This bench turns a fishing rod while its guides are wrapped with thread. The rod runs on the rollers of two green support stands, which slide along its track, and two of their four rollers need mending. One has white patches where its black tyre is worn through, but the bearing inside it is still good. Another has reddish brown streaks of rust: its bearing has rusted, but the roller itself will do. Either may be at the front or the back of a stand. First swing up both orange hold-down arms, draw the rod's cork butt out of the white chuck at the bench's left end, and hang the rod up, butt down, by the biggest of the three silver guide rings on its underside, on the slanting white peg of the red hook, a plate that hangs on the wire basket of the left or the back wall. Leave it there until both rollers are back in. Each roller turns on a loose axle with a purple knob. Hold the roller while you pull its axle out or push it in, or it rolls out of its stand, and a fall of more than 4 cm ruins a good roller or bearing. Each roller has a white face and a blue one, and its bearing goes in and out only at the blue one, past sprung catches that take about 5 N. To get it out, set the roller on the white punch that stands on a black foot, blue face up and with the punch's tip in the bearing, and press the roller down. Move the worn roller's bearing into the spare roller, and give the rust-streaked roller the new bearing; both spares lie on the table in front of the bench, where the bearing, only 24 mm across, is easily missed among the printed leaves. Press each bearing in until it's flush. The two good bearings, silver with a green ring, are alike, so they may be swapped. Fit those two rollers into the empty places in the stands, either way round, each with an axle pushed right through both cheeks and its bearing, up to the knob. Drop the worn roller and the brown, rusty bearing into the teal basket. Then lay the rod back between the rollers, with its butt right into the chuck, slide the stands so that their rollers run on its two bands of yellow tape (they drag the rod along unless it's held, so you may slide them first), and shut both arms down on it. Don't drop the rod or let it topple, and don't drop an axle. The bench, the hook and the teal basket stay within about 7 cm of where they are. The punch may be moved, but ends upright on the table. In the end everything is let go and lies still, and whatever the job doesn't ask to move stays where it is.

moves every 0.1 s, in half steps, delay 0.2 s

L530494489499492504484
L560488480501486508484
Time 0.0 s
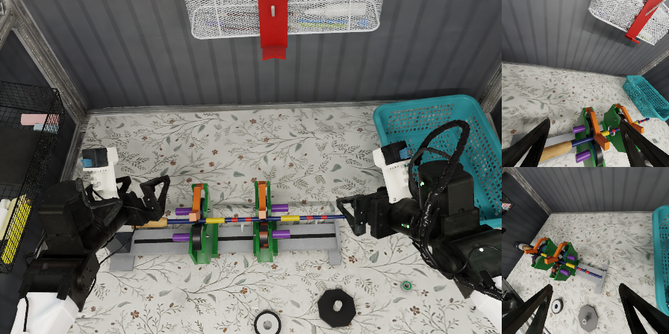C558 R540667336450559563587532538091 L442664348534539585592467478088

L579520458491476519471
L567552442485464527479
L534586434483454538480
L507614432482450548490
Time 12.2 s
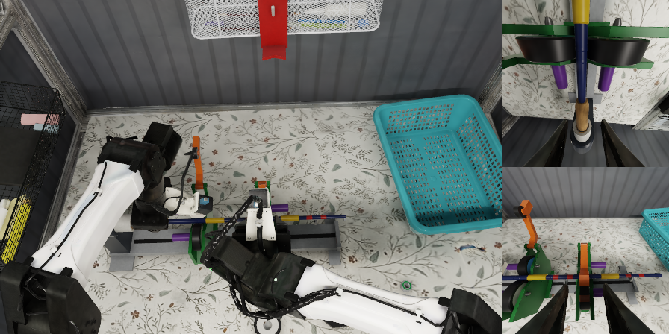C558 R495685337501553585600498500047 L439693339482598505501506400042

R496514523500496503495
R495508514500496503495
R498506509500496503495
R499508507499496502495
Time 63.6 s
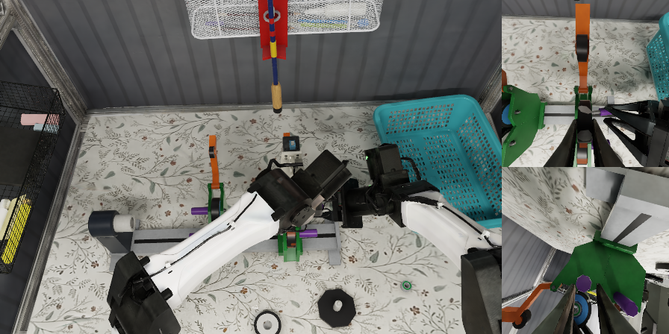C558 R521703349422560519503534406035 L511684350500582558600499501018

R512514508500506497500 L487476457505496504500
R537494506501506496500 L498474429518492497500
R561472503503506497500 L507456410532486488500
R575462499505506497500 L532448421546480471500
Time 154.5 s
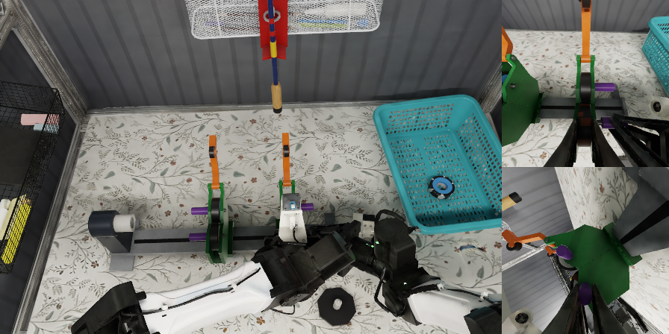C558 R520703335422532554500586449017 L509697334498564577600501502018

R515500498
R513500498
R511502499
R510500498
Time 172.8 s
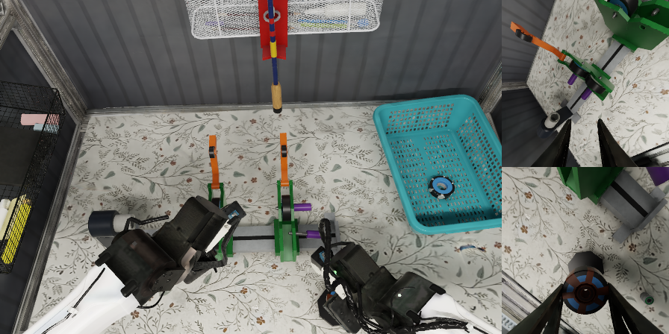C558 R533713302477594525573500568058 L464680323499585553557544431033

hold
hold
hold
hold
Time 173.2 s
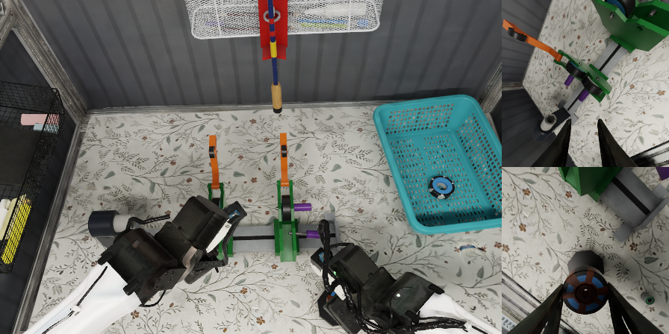C558 R533713301478594524573500568058 L464681323500585553557543430033

R502510504
R503520505498502499500
R503526505
R502524504
R500518506
R502520504
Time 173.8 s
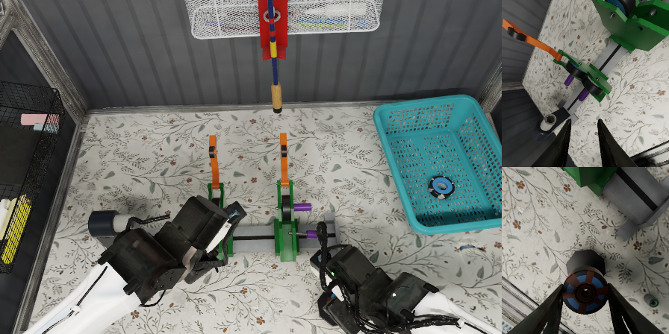C558 R533716301479595523573500568058 L464681323500585553557543430033

R504526501
R504528498
R504530498
R505532497
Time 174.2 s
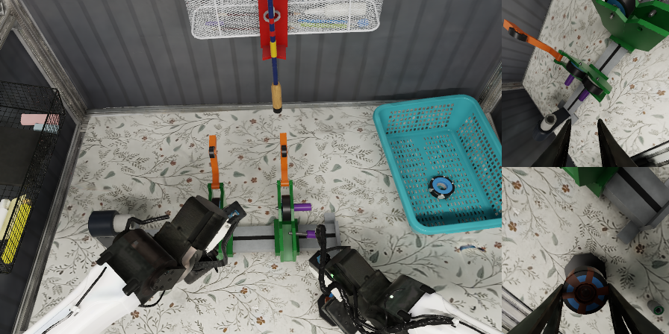C558 R533719302478594525573500568058 L464680323500585553557543430033

R503530500
R499522504499500502500
R499512504
R499506504
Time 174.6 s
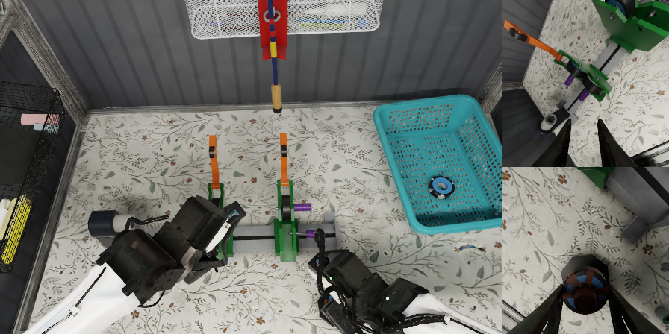C558 R533723302478595524573500568058 L464680323500585553557543430033

R502500504
R503502503
R503502503
hold
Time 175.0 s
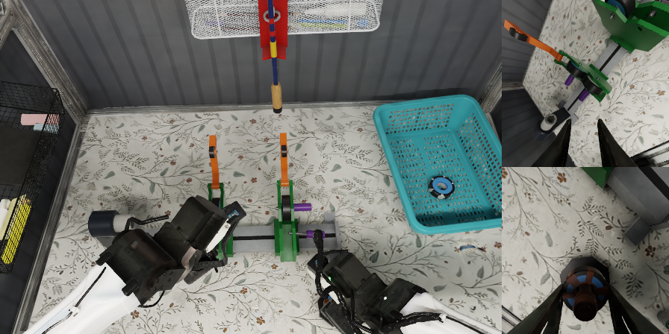C558 R533724302478595524573499569058 L464680323500585553557543430033

hold
hold
hold
hold
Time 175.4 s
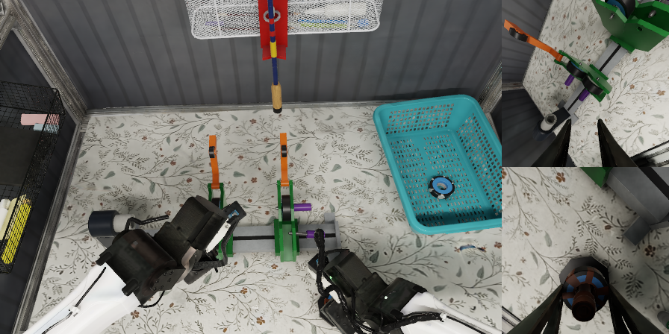C558 R533724302478595524573500568058 L464680323500585553557543430033

hold
R497482503502502501500
R495464506503502503500
R496458505
R495450506
R496452505
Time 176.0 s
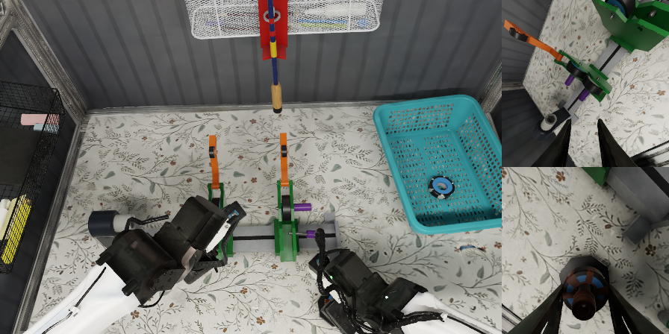C558 R533723302477594524573500568058 L464680323500585553557543430033

R496452505
R492442501502498501500
R484432497503496503500
R456446483502486501500
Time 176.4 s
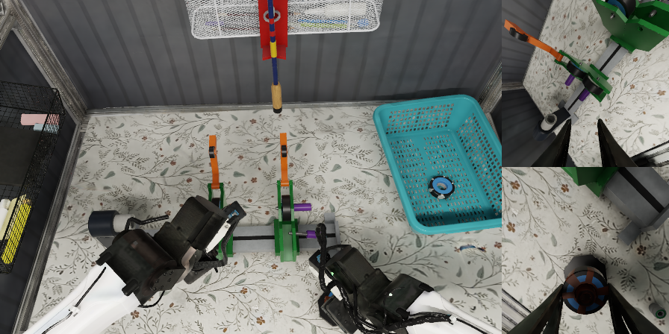C558 R533718303477594524573501568058 L464680323500585553557543430033

R433470468501476498500
R415490455500470497500
R412498455498470499500
R408494465502472501500
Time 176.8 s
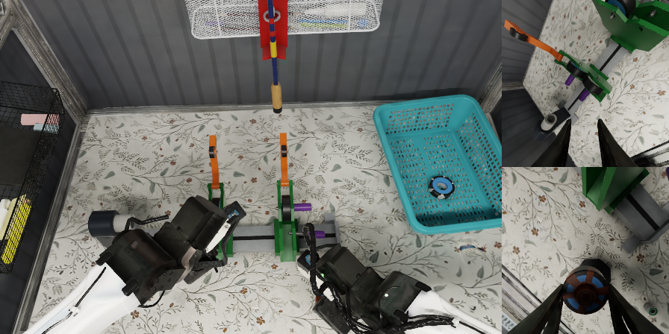C558 R524713299475594521564500577058 L464680323500585553557543430033

R400488471505472504500
R416510477505476504500
R438534477503482503500
R465552488503492503500
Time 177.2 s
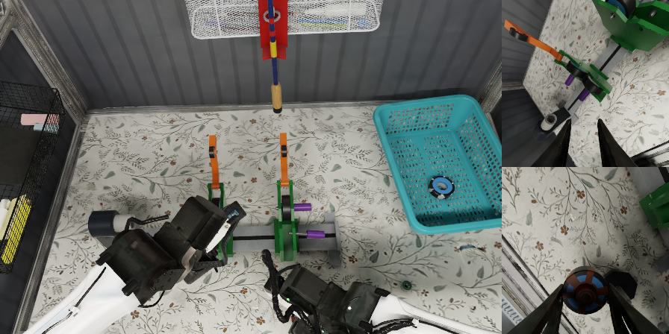C558 R511716292474595515550500587058 L464680323500585553557543430033

R481562494503496505500
R489552498503498505500
R485536502505498507500
R479518506505498507500
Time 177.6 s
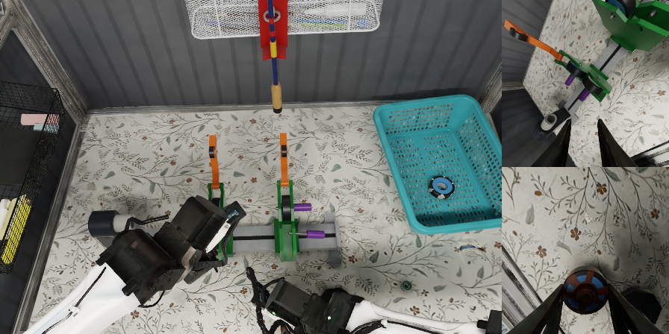C558 R510727290475596513547500588058 L464680323500585553557543430033

R480514504505498507500
R486508501
R490502499503498503500
R494502498
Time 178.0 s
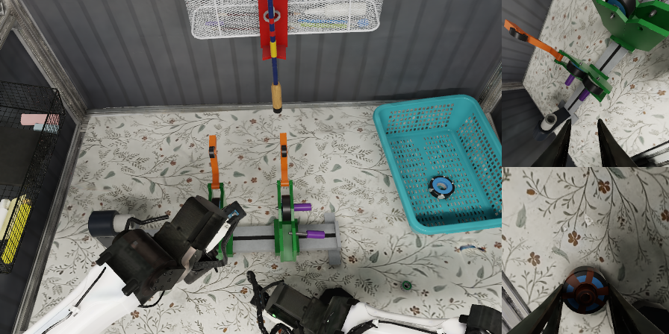C558 R507729291471594516547500588058 L464680323500585553557543430033

R495502496
R497502495500498500514
R497502495498498499513
R498504493498498499508
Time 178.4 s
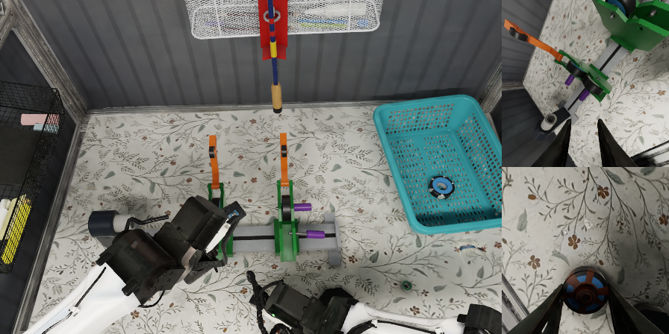C558 R507729292470594516547500588062 L464680323500585553557543430033

R500504494
R500500494
R498500496
R496466499
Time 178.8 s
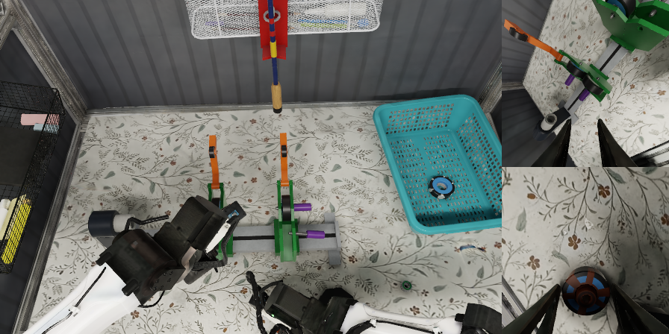C558 R507729291470594516547500588070 L464680323500585553557543430033

R493434502
R493428502495500488495
R495434503488500477495
R511460496480502462494
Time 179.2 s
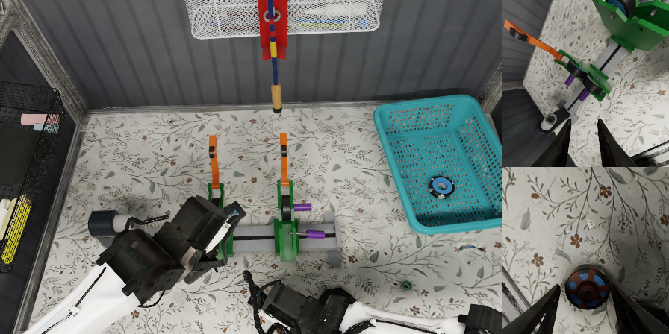C558 R504722292472595515546500589067 L464680323500585553557543430033

R533486486472502449494
R544502480477502456494
R541502480484502470494
R534498485490502484494
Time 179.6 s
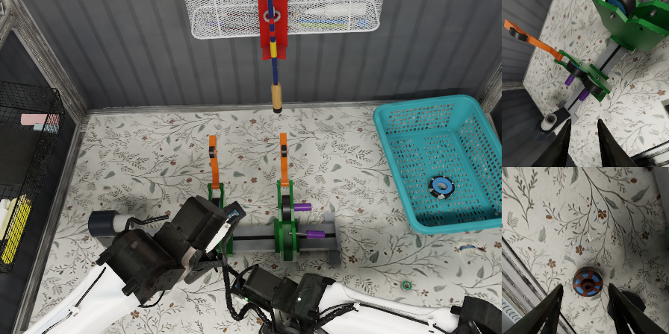C558 R502719293486599507545500589060 L464680323500585553557543430033

R521494492495502490494
R511492496497502495494
R507492498498504496494
R503492500498502499494
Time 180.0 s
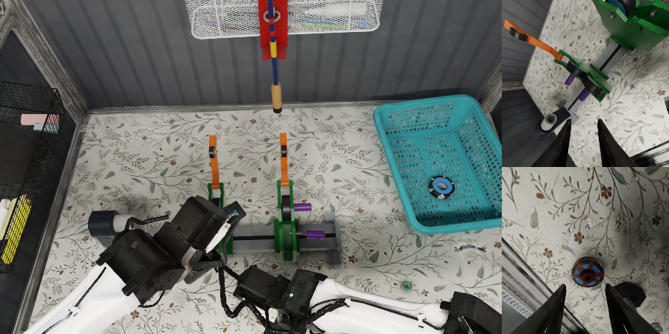C558 R506719291492600504545500589052 L464680323500585553557543430033

R502494501500502500494
R502498501500502500495
hold
R497498503
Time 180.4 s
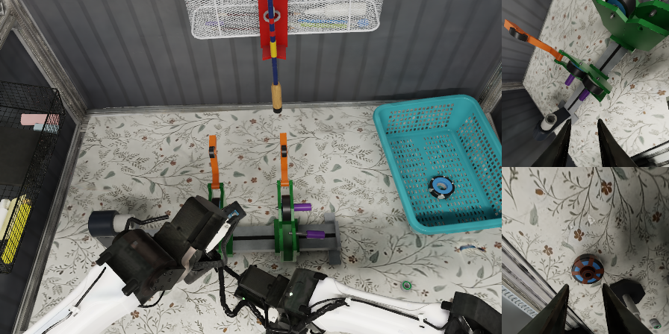C558 R507718291494600503546500589043 L464680323500585553557543430033

R497498503
hold
hold
hold
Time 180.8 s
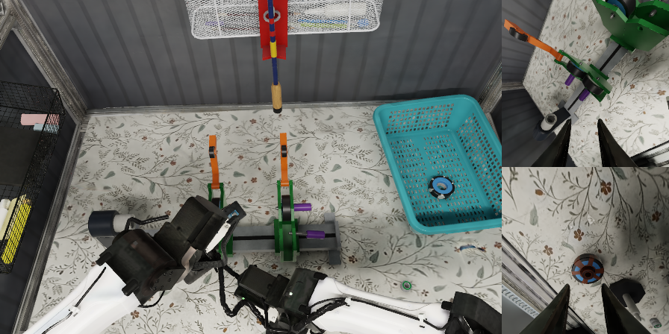C558 R507719291493600503547500589043 L464680323500585553557543430033

R506514502498500499500
R513528506
R513538506
R514546505
R508546499
R504544498
R502530501
R497516503502498501500
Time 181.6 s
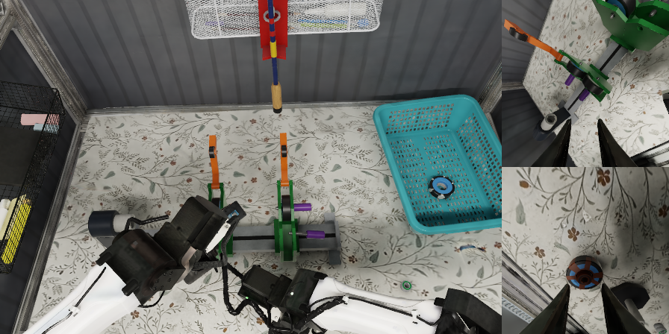C558 R508723291494600503547500588043 L464680323500585553557543430033

R500510503
R502510501
R504510498
R504510498
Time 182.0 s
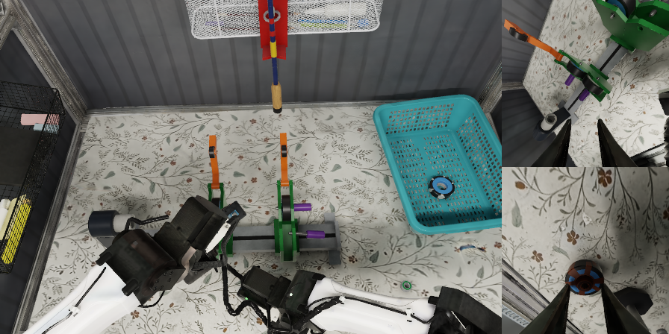C558 R507724292493600504547500588043 L464680323500585553557543430033

R505510497498498499495
R507510498498498499495
R507510498498498499494
R507508498500498497494
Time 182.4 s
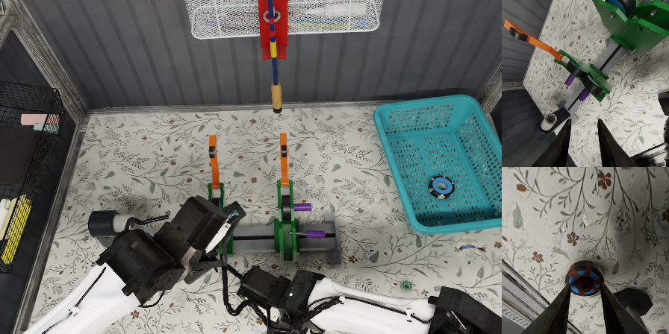C558 R507724292493600504547500588039 L464680323500585553557543430033

R504506498498498499494
R503504500498500499494
R503504500498500499494
R503504500498500499494
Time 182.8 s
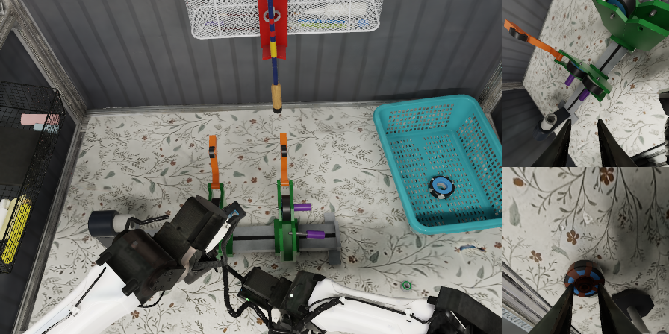C558 R507725292493600504546500589031 L464680323500585553557543430033

R501502498498500499494
R500502500500500500494
R500500500500500500494
R500500500500500500494
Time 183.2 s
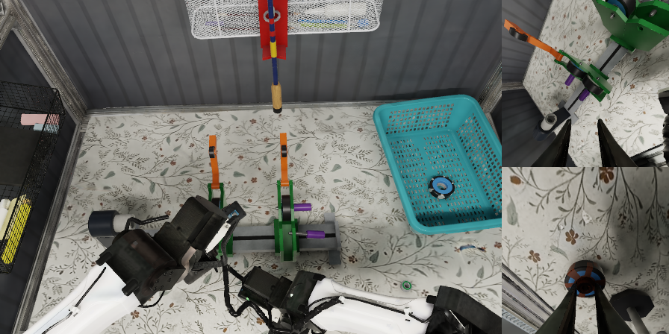C558 R507725292493600503546500589023 L464680323500585553557543430033

R500500500500500500495
R500500500500500500495
R497488503502500501507
R495476503
R493466505
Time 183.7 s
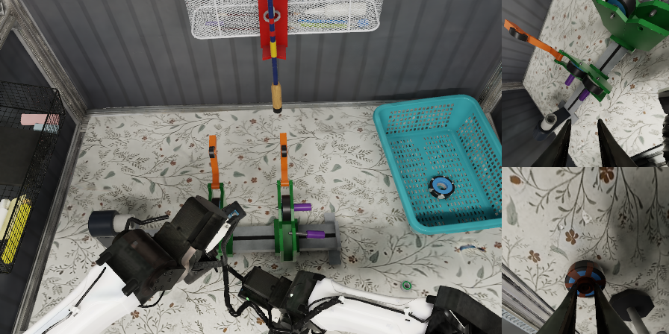C558 R507725292493600503546500589023 L464680323500585553557543430033

R490456505
R495452503
R500450500502500501500
R500458500
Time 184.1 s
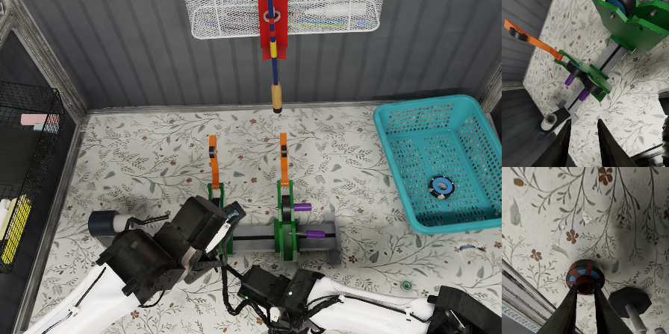C558 R507723292494600503546500589023 L464680323500585553557543430033

R496462502
R492466503503500505500
R492468503503500505500
R490468505505500507500
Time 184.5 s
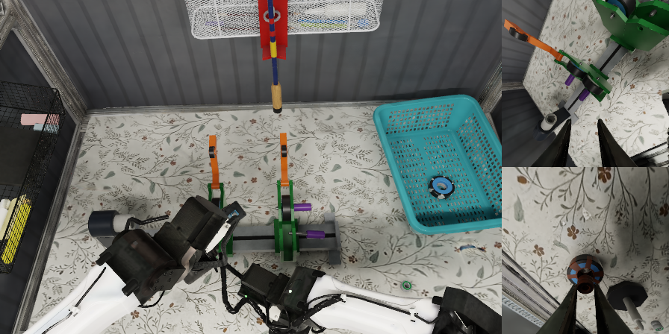C558 R509722291497600502546500589023 L464680323500585553557543430033

R489468506505500507500
R489474506505500507500
R493484502
R498496499
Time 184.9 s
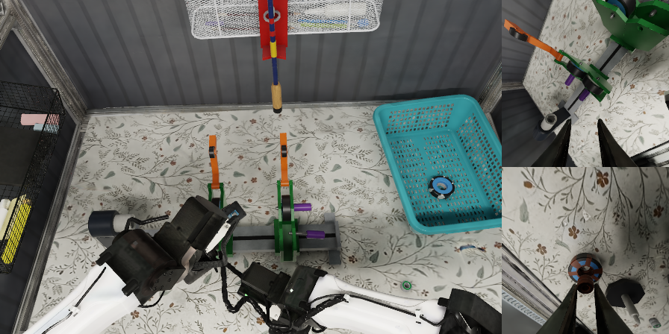C558 R507718292494600503546500589023 L464680323500585553557543430033

hold
hold
hold
hold
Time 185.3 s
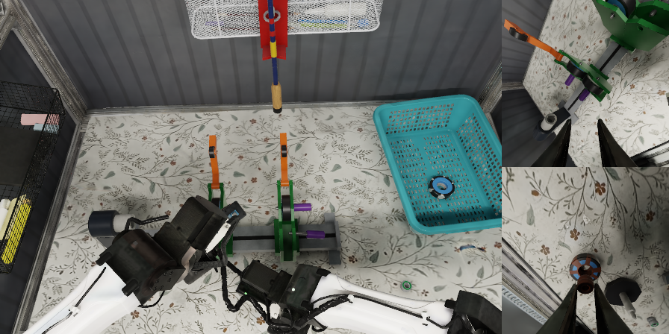C558 R507718292493600503546500589023 L464680323500585553557543430033

R516474506502506504500
R532444512505510510500
R551404539511522518500
R564382564514534523500
R577396588516544522500
R578412602515548519500
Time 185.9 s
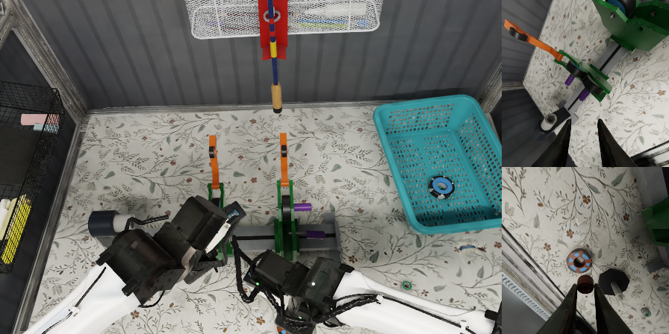C558 R513704298484598511555500584023 L464680323500585553557543430033

R580440615512550513500
R580456621511552512500
R583466623511550509500
R585472625512550508500
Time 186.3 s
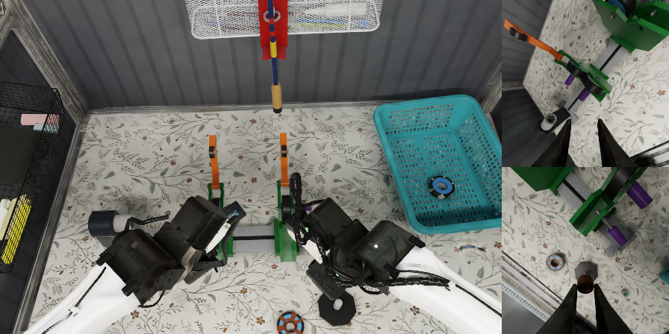C558 R527691316481595524577499564023 L464680323500585553557543430033

R591484624510548506500
R598492625510548506500
R605500623510546506500
R609502622513546506500
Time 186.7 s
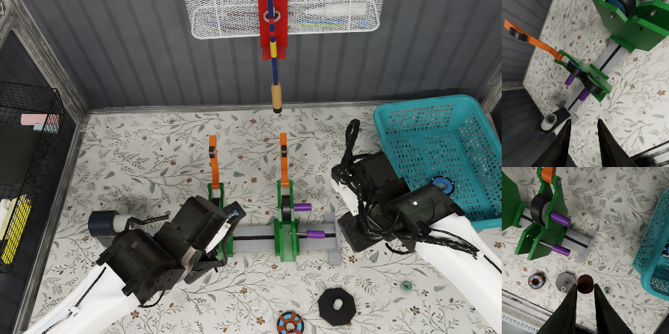C558 R544687334487593533592499540023 L464680323500585553557543430033

R614508616514542505500
R619514610513542503500
R622520601511540502500
R620526594510536501500
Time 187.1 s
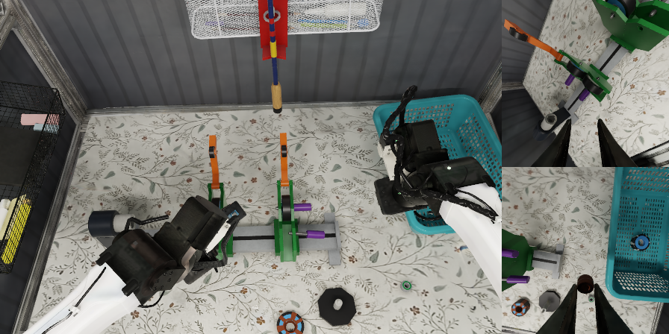C558 R567689352497592539599499512023 L464680323500585553557543430033

R620532581509534502500
R621538574509534502500
R624548568507532501500
R625558567506530502500
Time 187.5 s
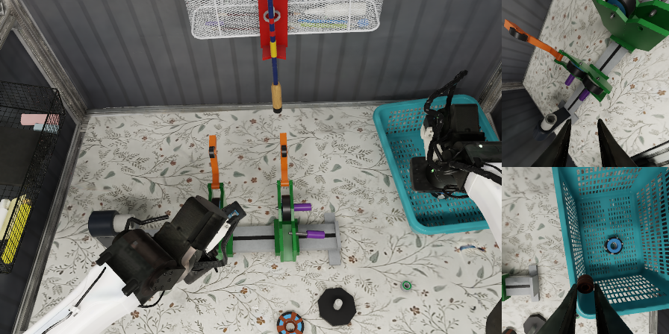C558 R585693360504592539600499494023 L464680323500585553557543430033

R594574572507522501500
R566588573507514501500
R530582569507504501500
R513568564508500499500
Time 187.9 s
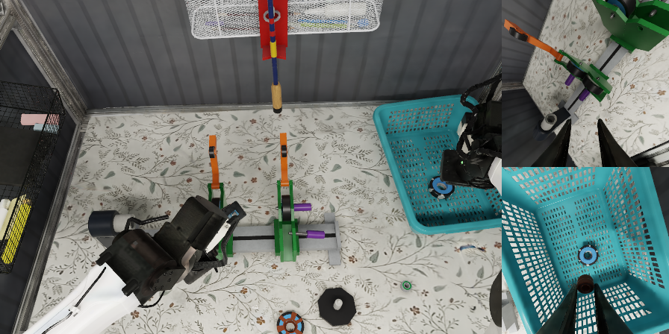C558 R603706368509593536598499479023 L464680323500585553557543430033

R506536551511500499518
R503514540511500499518
R503502530510500501511
R502506525507500501500
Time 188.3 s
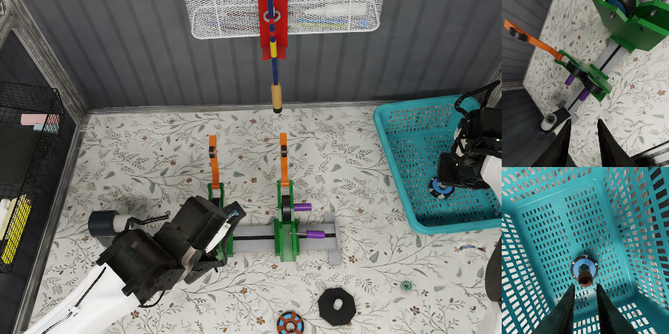C558 R604712372510592537598498479040 L464680323500585553557543430033

R501510520
R500512518
R495486496
R490458472
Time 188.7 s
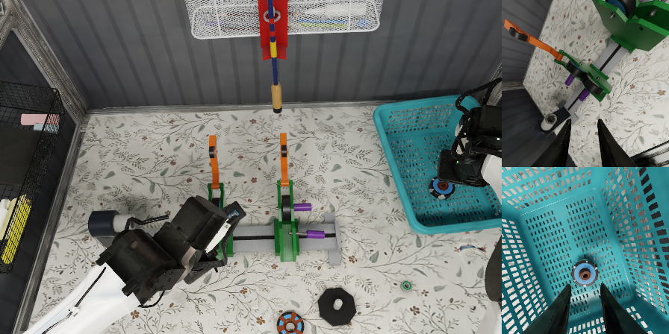C558 R605711373510591539598499479040 L464680323500585553557543430033

R467426434499494502500
R447398403497488500500
R425406376493480499500
R413432366489472498500
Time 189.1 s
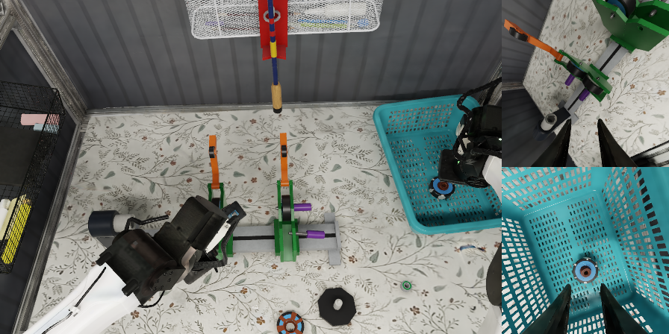C558 R602705368509591540598499479040 L464680323500585553557543430033

R414476356481468497500
R422502352477466499500
R431514354476466497500
R435516358479466497500
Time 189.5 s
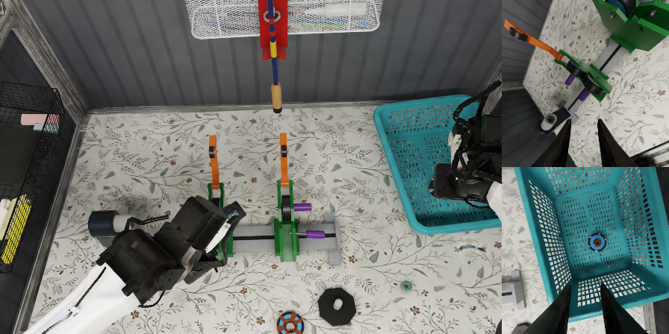C558 R589694350505592539600497493040 L464680323500585553557543430033

R438526358479464497500
R442538357477462496500
R446562355471458496500
R449580355467456495500
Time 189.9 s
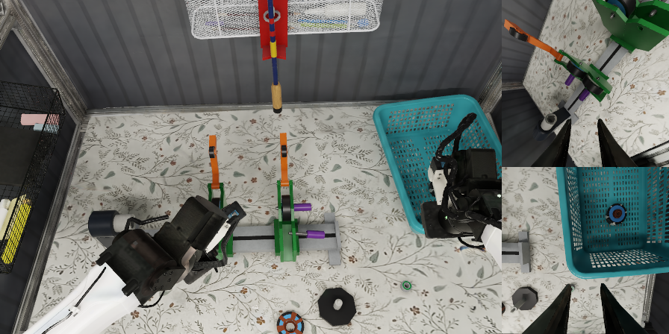C558 R580696330501595532599496510040 L464680323500585553557543430033

R459608382461460496500
R471626411460466497500
R487606460470478498500
R497580495482488500500
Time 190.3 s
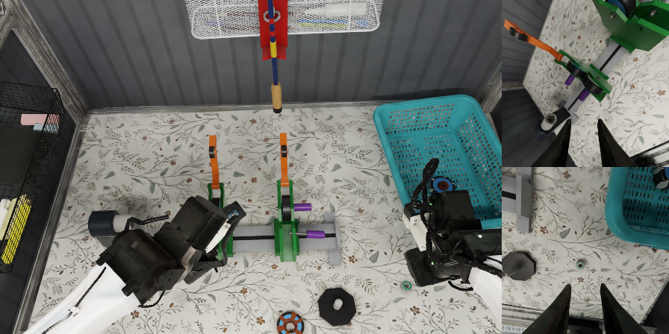C558 R573711312498599515596498529040 L464680323500585553557543430033

R498538511494492500500
R499518504
R498506496
R499502489
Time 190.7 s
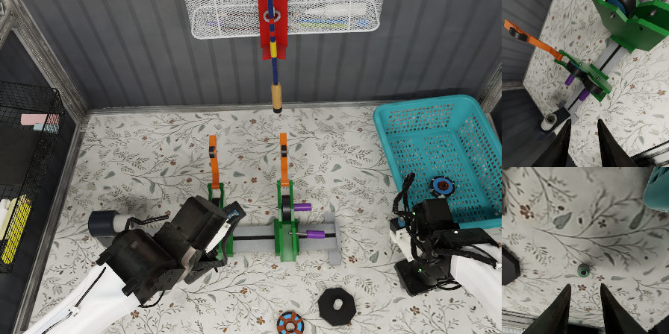C558 R572720313498600508594499533040 L464680323500585553557543430033

R498504485
R499504483
R498504485
R499504486
